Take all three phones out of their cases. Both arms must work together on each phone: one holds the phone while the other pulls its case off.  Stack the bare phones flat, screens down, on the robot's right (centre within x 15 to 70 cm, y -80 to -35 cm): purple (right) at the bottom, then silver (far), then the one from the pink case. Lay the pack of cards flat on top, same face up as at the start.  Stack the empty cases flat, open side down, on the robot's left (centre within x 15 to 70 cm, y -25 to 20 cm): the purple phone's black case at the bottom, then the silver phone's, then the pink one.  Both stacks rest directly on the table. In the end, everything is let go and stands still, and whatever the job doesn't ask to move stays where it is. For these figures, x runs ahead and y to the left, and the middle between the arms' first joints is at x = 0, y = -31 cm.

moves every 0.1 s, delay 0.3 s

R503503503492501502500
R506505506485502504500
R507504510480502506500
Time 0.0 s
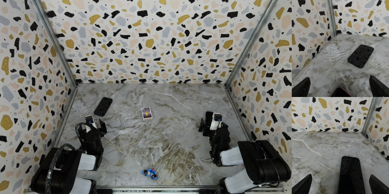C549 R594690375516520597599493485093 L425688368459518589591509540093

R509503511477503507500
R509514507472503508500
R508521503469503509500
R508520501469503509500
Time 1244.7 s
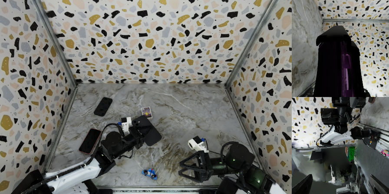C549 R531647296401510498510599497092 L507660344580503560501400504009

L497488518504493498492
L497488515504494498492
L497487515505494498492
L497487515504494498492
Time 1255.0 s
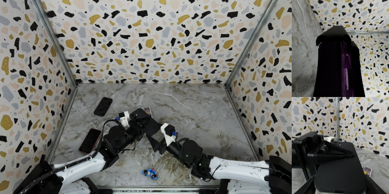C549 R508657340429501571571500571075 L505658354571503571502400502009

R499500499500499500509
hold
hold
hold
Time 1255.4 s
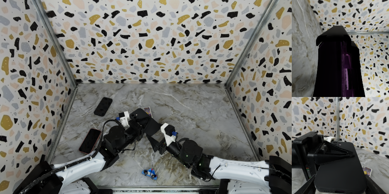C549 R508657340429501571571500571074 L505658354571503571502400502009

R499500499500500500490
hold
hold
hold
hold
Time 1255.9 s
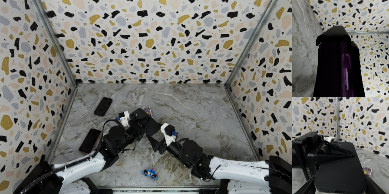C549 R508657340429501571571500571074 L505658354571503571502400502009

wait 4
R503500499
R505500496
R506500495
R508500494
R510500492
R510501491
R509502492 L498502501
R508502493 L497503502
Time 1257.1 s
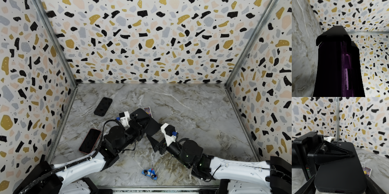C549 R509657339429501571571499571074 L505658354571502570501400502009

R507503494 L497503503
R507503494 L497503503
R507503494 L497503503
R507503494 L497503503
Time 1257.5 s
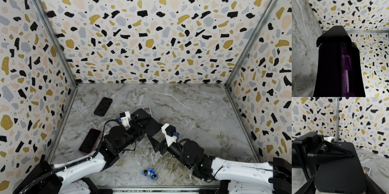C549 R509657339430501571571499570074 L506657353572502569501400502009

R506503495 L496503503
R506503496 L495503504
R505503496 L495503504
R505503496 L495503505500497500492
R505503496 L495503505500497500492
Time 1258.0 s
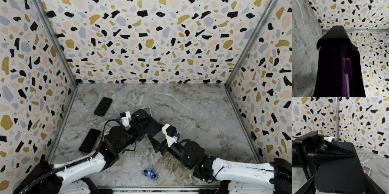C549 R510657338430501571571499570074 L507657353573502568501400502009

R505503497 L494503505500497500492
R505503497 L494503505500497500492
R504503497 L494503505500497500492
R504503497 L494503505500496500492
R504503497 L494503505499496500492
R504503497 L494503505500496500492
R504503497 L494503505500496500492
R504503497 L494503505499496500492
R504503497 L494503505499496500492
R501503500 L494503505499496500492
R497503504 L494503505499496500492
R494503507 L494503505500496500492
R492503508 L494503505500496500492
R490502508 L495503505499497500492
R490501509 L497502503499497500492
R490501510 L498502502
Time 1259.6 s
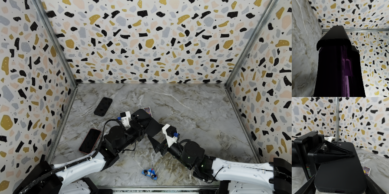C549 R510657338430501571571499570074 L506657353573502568501400501009

R489501511
R490501509 L502501498
R492500507 L504501497
R494500505 L505501495500503499492
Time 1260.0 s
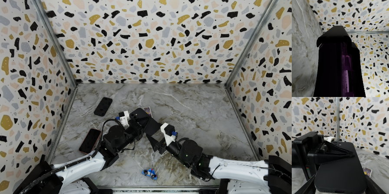C549 R508657340429500571571499571074 L505658355571502571502400502009

R494500505 L505501496500503500492
R494500505 L505501496500503500492
R494500505 L505501496500503500492
R495500504 L505500495500504500491
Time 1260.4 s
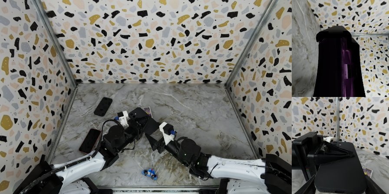C549 R507657341429500571571499571074 L504658356569502573502400502009

R497500502 L506500495500505500492
R497500502 L507500494500505500492
R498500501 L507500494500505500492
R498499501 L507500494500505500492
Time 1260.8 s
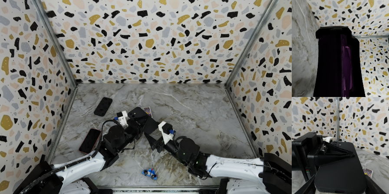C549 R506657342429501571571499571074 L503658356567502574501400502009

L507499493500506500491
L507499493500506500491
L507499493500505500492
R501496499 L508499493500506500492
R502492497 L508500493500506500492
R504490495 L508500493500506500492
R506486493 L507499493500505500492
R508484493 L507500493501505500492
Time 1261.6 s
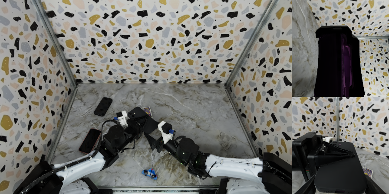C549 R506658342429501571571500571074 L502658357566503575501400502009

R509482493 L506501494501505501491
R507483494 L504502496501504502492
R506485496501500503490 L502503498501503503492
R504486497501500504490 L501504499501501503492
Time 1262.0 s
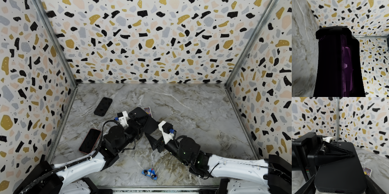C549 R507657341429503571571498571074 L503657356568501574499400503009

R504486498501500504490 L500504499501501503492
R503486498501500504490 L500504500501501503492
R503486498501500504490 L500504500500501503492
R503486498501500504490 L500504500
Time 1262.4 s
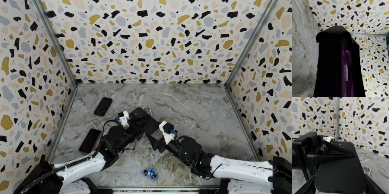C549 R508656340430504571571498571074 L504657355569500572498400503009

R502487498502500505490 L499505501
R501487499502500505490 L498505502500499503492
R501487500502500505490 L498505502499498503492
R501488500502500505490 L498505502499498502492
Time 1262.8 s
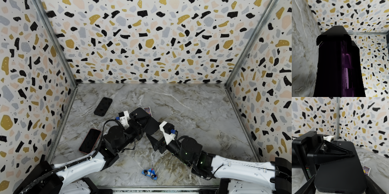C549 R508656340429505571571497571074 L505657355571500571499400502009

R500488500502500505490 L498505502499498502492
R500488499502500505490 L498505502499498502492
R500488499502500505490 L498505502499498502492
R501488500502500505490 L498505502499498502492
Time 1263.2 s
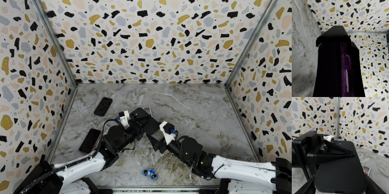C549 R508656340429505571571497571074 L505656354571500570499400501009

R501488500502500505490 L498505502499498502492
R501489500502500505490 L498505502498498502492
R500489499501500505490 L498505502498498501492
R500490500501500504490 L498506502498498501492
R500491500501500504490 L498507502498498501492
R501491500501500504490 L498506502498498501492
R500491500501500504490 L498507502498498501492
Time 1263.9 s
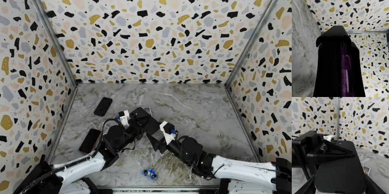C549 R508656340429505571571497571074 L505656354571500570500400500009

R500491500501500504490 L498506502498498501492
R500491500501500504490 L498506502
R500491500501500504490 L498506502
R500491500501500504490 L498506502
R500491500501500504490 L498507502498498501492
R500491500501500504490 L498507502
R500491500501500504490 L498507502
R500496500501500504490 L498507502
R500501500501500504490 L498507502
R500506500501500504490 L498507502
R500511500502500504490 L498507502
R499514500501500503490 L497506503
R499516501 L497506503497498500492
R499517501 L497504503497499499492
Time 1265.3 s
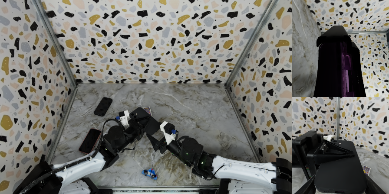C549 R509656340429504571570498571074 L505656354571500570500400500009

R499518501 L497502503498499498492
R499520501 L498501502498499497492
R499521501 L498500501498499497492
R500520501 L498497501499499496492
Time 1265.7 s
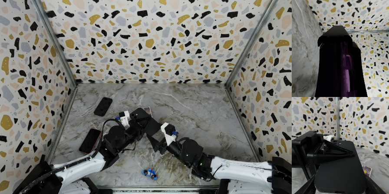C549 R509657339429502571571500571074 L505657354571502570503400500009

R500518501 L499495501499499496492
R500517501502500497490 L499494501499499496492
R500517501501500497490 L499494501500499497492
R500518500501500496490 L499494501
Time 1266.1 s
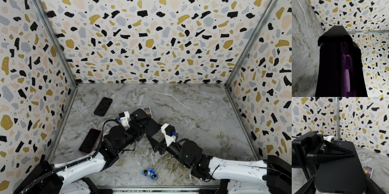C549 R508659340429501570570502571074 L505659354571504570504400501009

R499518500501500496490 L499494501
R500517500501500496490 L500494501
R500516501500500495490 L500493500
R501515500500500494490 L500492501
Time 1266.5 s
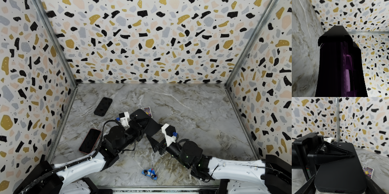C549 R508659340429499570570503571074 L505659354571504570503400503009

R500514500499500494490 L500492501
R500514499499500494490 L500492501
R500514500499500493490 L500492500
R501514500499500494490 L500492501
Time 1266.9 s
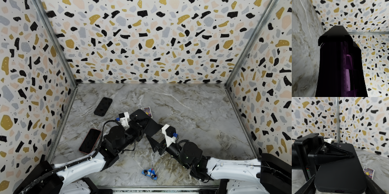C549 R508659340429496570570503571074 L505660354571505571503400503009

R501514500499501494490 L500492501
R500513499499500494490 L500493501
R500513500499500494490 L500493501
R501513501499501494490 L500493501
R501513500499501494490 L500493501
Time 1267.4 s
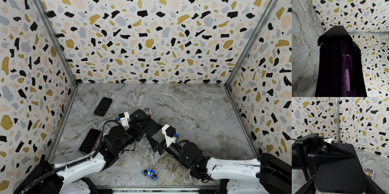C549 R508659340429496570570503571074 L505660354571505571503400504009

R501512500499500494490 L500493501
R501512501499501495490 L500493501
R501512501499501495490 L500493500
R501512500499500495490 L500493500
R501512500499500495490 L500493500
R501511501499500495490 L500493501
R500511500498500495490 L500494500
R500511500498500495490 L501493500
R500511500498500495490 L501494500
R500511501498501495490 L500494500
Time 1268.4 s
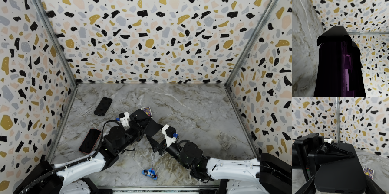C549 R508659340429496570570502571074 L505660354571505571503400503009

R500510500498500495490 L500494501
R500510500498500496490 L500494501
R500510501498500496490 L500494500
R500509500499500496490 L500494500
R500509500499500496490 L500494500
R500509500499500496490 L500494500
R500508500499500497490 L500494500
R500508500498500497490 L500494500
R500508500498500497490 L500494500
R500508500498500497490 L500494500
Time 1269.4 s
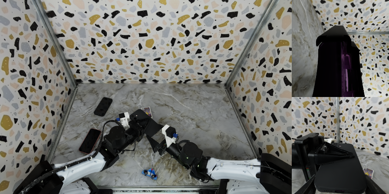C549 R508659339429496570570502571074 L505660354571505571503400504009

R500508501498500497490 L500494500
R500508501499500497490 L500494500
R500508500 L500495500
R499503500496500500490 L500495500
R499498500493500503490 L500495500
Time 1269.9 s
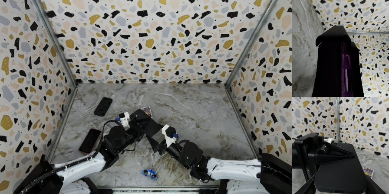C549 R508659339429496570570501571074 L505660354571505571503400504009

R500493500490500506490 L500495500
R500489501488500509490 L500495500
R500490501489500510490 L500495500
R500490501491500511490 L500495500
R499490500492500511490 L500495500
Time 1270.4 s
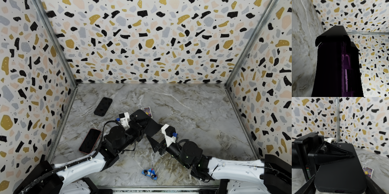C549 R508659339429500570570501571074 L505660354571505570502400505009

R499490500493500512490 L500495500
R499490500493500512490 L500495500
R499489500493500512490 L500495500
R499490500493500512490 L500495500
